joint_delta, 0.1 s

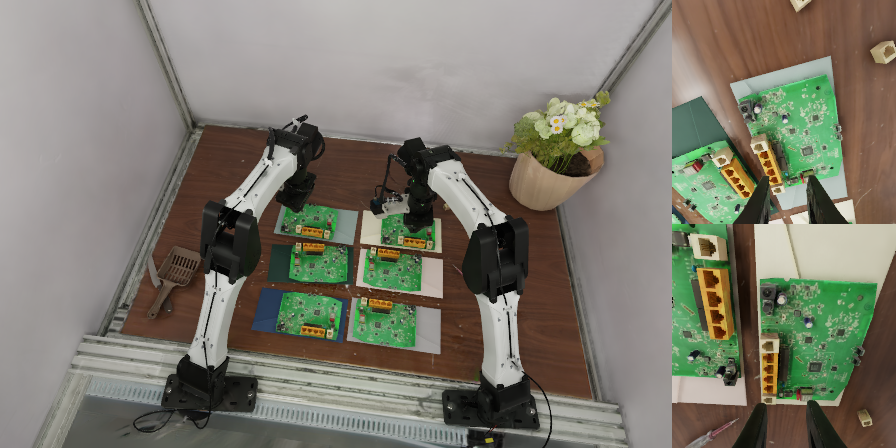R joints 21 131 120 -76 2 -68, 419 -147 81, 0 -3 -100, 100 -1 0, 28. L joints -21 134 128 -79 -3 -90, 452 154 96, 9 2 -100, 93 -35 8, 28. Camera -149 36 959, 54 2 -84, 5 -100 2

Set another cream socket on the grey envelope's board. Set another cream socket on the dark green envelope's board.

R450497519476532393501 L512517522538461648501
